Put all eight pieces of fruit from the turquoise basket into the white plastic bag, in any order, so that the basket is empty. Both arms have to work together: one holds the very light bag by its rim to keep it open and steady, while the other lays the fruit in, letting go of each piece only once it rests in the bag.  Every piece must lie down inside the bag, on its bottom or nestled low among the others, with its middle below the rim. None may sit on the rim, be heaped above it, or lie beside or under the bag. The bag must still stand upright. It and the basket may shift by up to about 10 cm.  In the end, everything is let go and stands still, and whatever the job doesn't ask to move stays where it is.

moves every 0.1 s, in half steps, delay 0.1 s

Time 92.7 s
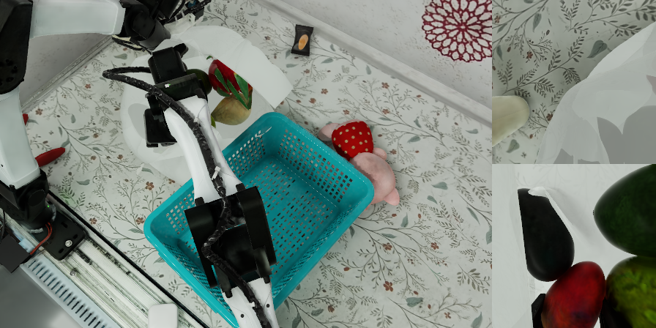C562 R457690372470591530595525520050 L459686422510586549567531432003

R491526479490494500490
R492524478490494500490
R492520478490496500490
R492518481490496500490
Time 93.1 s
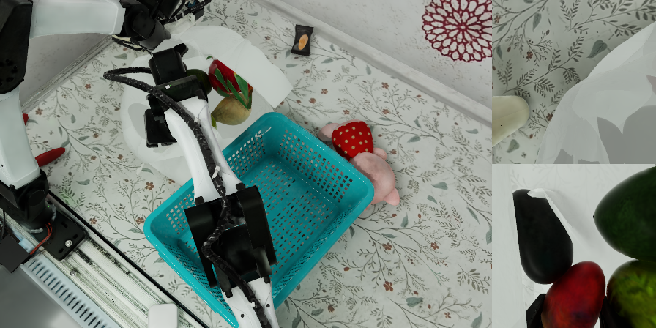C562 R457691372469590530594526520049 L459686421510587549567531432003

R495516481492496499490
R495516481492496499490
R496514483493496498490
R497514484493496498490
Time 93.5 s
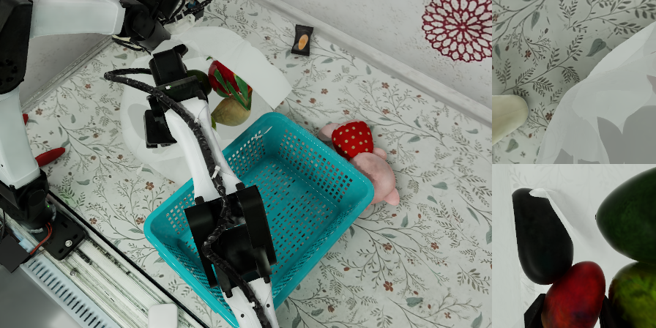C562 R456691372468590529594527520049 L459686421510587549566531432003

R497514484493498498490 L500498503
R499514486493498498490 L501498504
R499512486493498498490 L501498504
R499512486495498497490 L501498504
R499512486495498497490 L501498504
R499512486495498497490 L501498504
R500512484495498497490 L501498504
R501512486495498497490 L501498504
R500512484495498497490 L501498504
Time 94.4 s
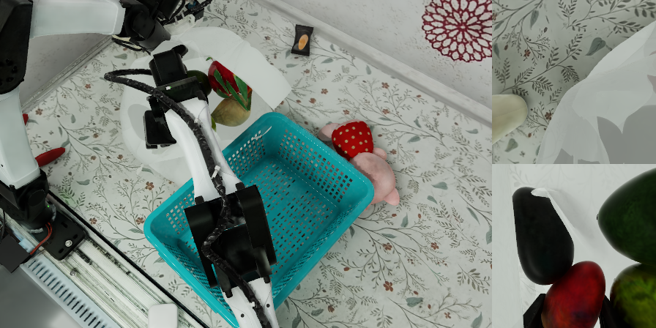C562 R456692372467590529594528521049 L459686421510587548566530432003

R500510484493498495490 L501498504
R500510484493498495490 L501498504
R500508484493498495490 L501498504
R500508484493498495490 L501498504
R500508484493498495514 L501498504
R500508484493498495514 L501498504
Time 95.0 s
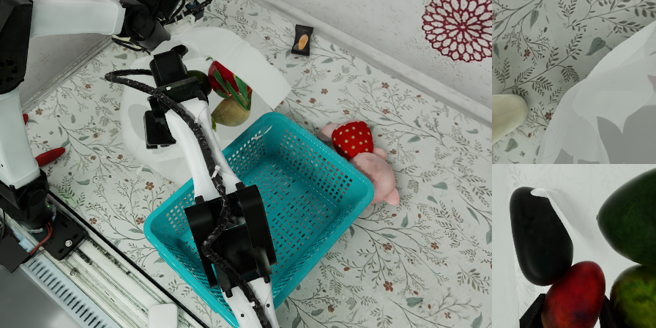C562 R456692372467590529594528521050 L459686421510587548566530432003

R500508484495498497512 L501498504
R497506484493498498500 L502496506
R497506484493498498500 L502496506
R497506484493498498500 L502496506
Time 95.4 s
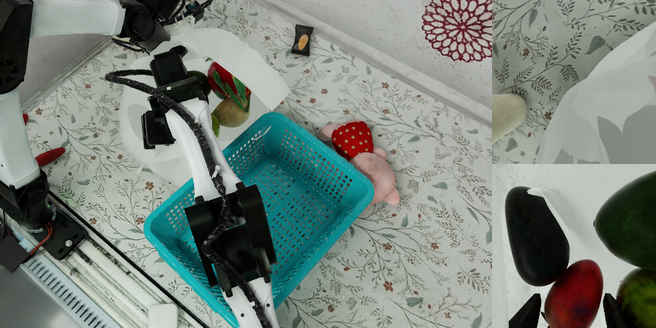C562 R456692372468590529594527521061 L458686421510587548566531431003

R500478484496498501500 L502496506
R506448485500498503500 L502496506
R522416477496498501500 L502496506
R540384470494498499500 L501496504
R548342464504498502500 L501496504
R551318474518500506500
R567306469533504512500 L499502496497500500516
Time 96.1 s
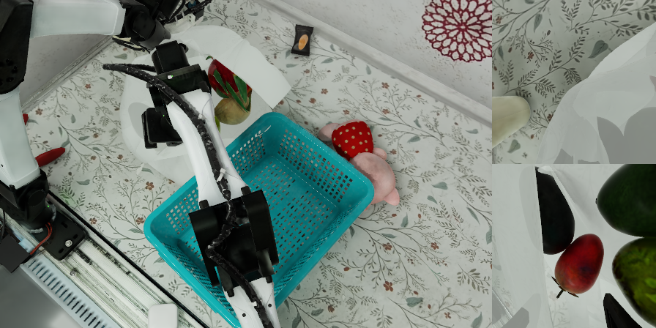C562 R461684365469593521594526522062 L459686422510586550567532433003

R576286464547504516500 L501502494497500500516
R597310458561514505500 L496506488494502502518
R613334478578522491500 L489518473486506509507
R626376478577526481500 L491492461482506509500
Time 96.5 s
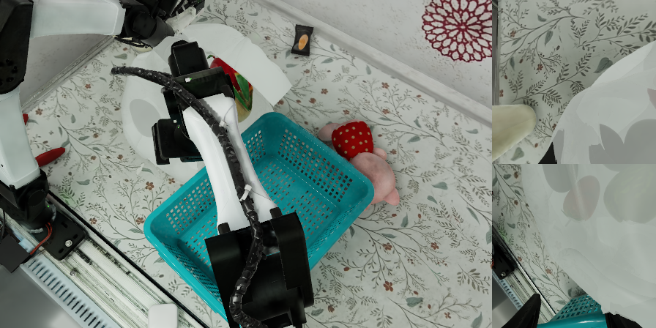C562 R472668345469593522594526522062 L461683425512582556570533436023

R628400484575528475500 L496464454482506509500
R626410496571528476500 L497420448482506507500
R621410503569528477500 L495390443485504504500
R604408514566526483500 L472386443490502490500
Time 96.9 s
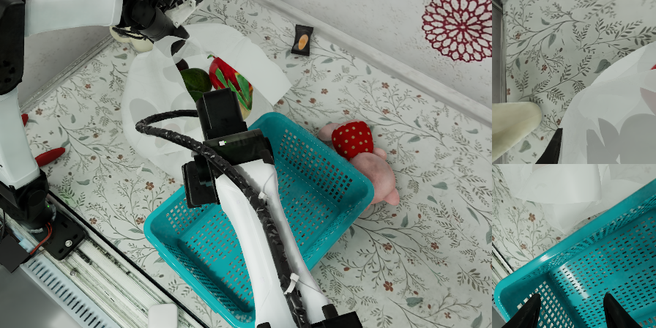C562 R486666331481592535597512520062 L461676425511583554570532436024

R591408517561524484500 L452404444489502480500
R566410537555520489500 L438442445485502479500
R547414549549518494500 L432472454482502478500
R535416559544516498500 L456506456480506488500
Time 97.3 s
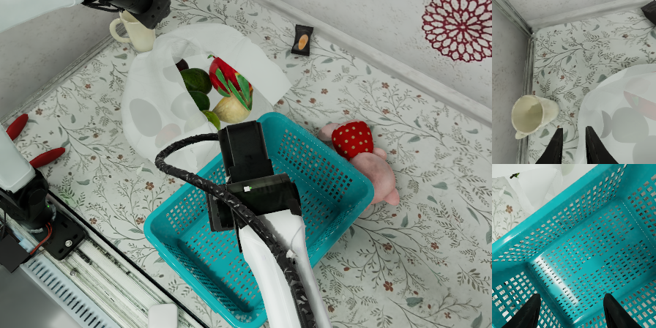C562 R496664324490589544598502517062 L454653424522577560576526440024

R531420557543516499500 L484524454479510496500
R528420554541514500500 L502530458481512502500
R528420554541514500500 L502532458483510504500
R523426548538512503500 L500532459484510505500
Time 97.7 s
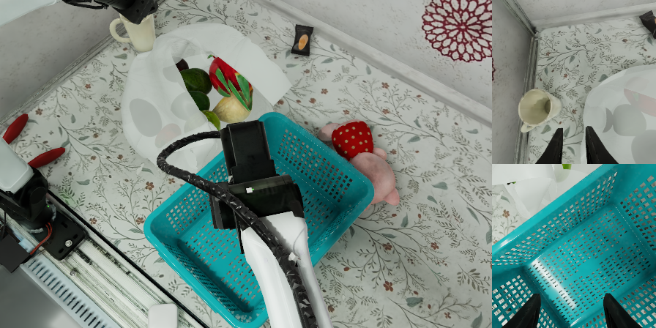C562 R498662326492588548599501516062 L451652423525577559577521440024

R513438541531508503500 L499532460484510505500
R501458533523504502500 L496524467487508506500
R497476525513502503500 L497512477491506505500
R495486517507502502500 L499504486494504502500
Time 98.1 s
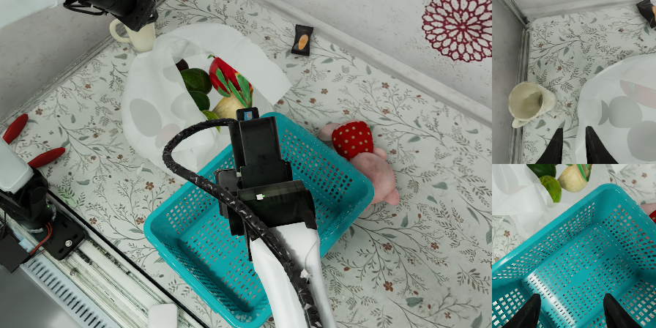C562 R501655330494581559599499512062 L451655420525580554576519437024

R496494508 L499502493
R497502503
R497506500
R499506498
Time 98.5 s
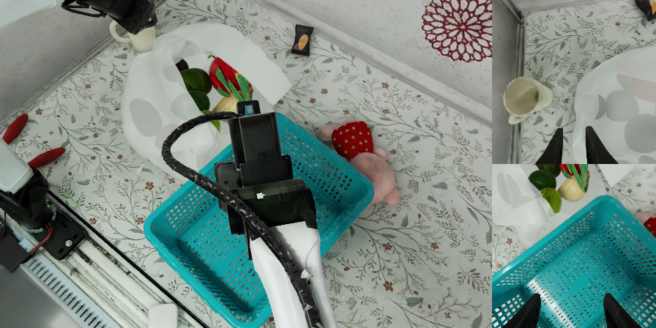C562 R500653332494579561599499511062 L451656418525582552574518436024

R499506498 L500498503
R499506498
R499506498 L500498503
R500506497 L500498503
R500504497
R500502497
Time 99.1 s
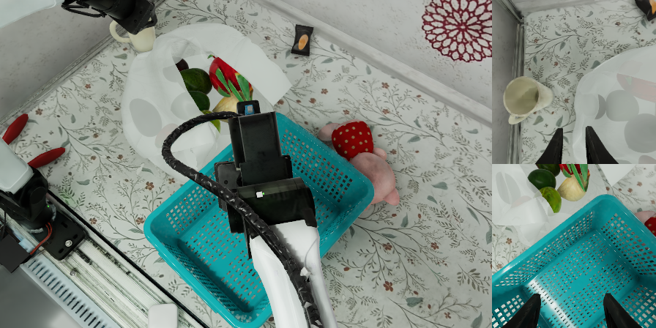C562 R500653332494579561599499511062 L451656418525582552574518436024

R499502496
R500502497
hold
hold
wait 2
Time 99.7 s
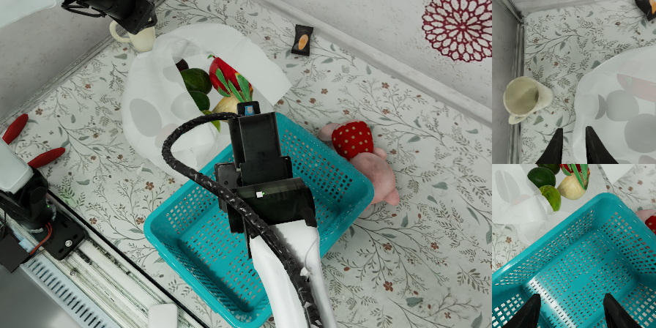C562 R500653332494579560599499511062 L451656418525582552574518436024

hold
hold
hold
hold
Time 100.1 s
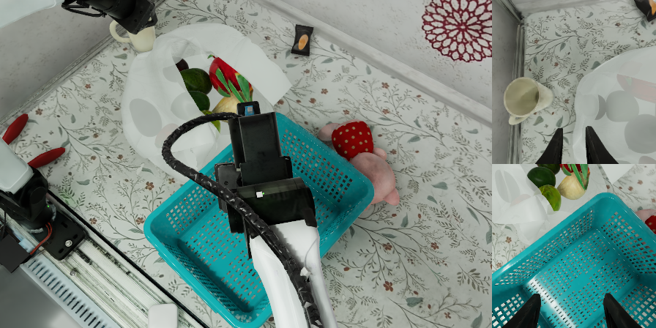C562 R500653332494579560599499511062 L451656418525582552574518436024

hold
hold
hold
hold
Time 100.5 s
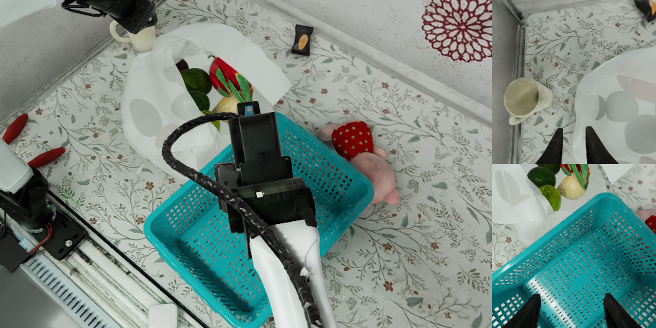C562 R500653332494579560599499511062 L451656418525582552574518436024

done
